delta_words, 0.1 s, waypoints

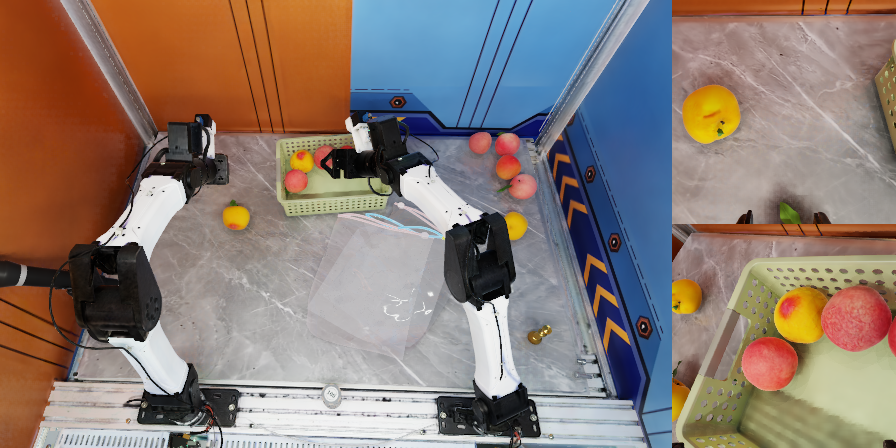R 1 782 637, -63 59 50, 77 47 42, 87. L -289 760 613, 3 72 69, 100 0 -4, 27. Camera 933, -1 86 51, 100 1 0

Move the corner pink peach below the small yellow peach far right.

R left 23 down 12 away 2 tipaway 1 ccw 2 tipleft 2 open 1 L right 0 tipaway 0 close 1
